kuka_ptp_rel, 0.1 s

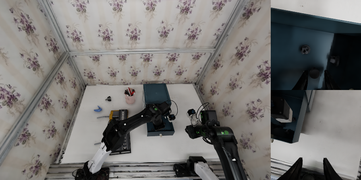R joints -4 47 57 -73 -6 -14, 177 -295 200, 47 9 -88, 21 -98 1, 39. L joints -58 130 119 -62 7 22, 253 -140 99, 5 -29 -96, -99 -16 0, 28. Camera -114 34 904, 66 -2 -75, -5 -100 -2

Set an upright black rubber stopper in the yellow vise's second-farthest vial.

R: GRIP(40.5)
L: PTP_REL {A1 0.01, A2 0.03, A3 0.08, A4 -0.11, A5 0.02, A6 -0.13}
L: GRIP(28.7)
